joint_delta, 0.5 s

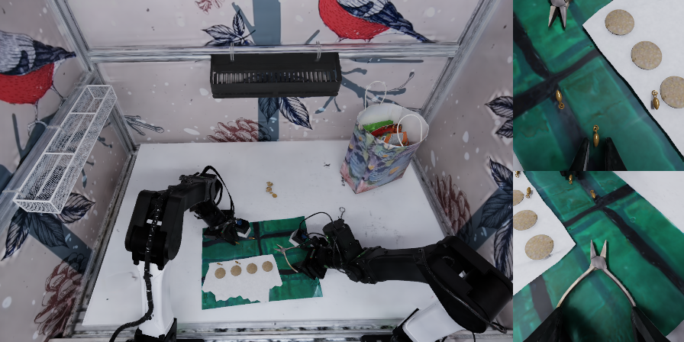R joints 34 90 26 16 -19 -20, 249 -68 19, 33 63 -70, 88 -48 -1, 64. L joints -12 120 80 -59 35 108, 312 137 18, -27 -50 -82, -89 47 1, 16. Camera -123 64 886, 64 0 -77, -2 -100 -1

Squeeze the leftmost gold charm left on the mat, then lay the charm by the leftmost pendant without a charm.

R500500500500500500499 L498500497504501492501
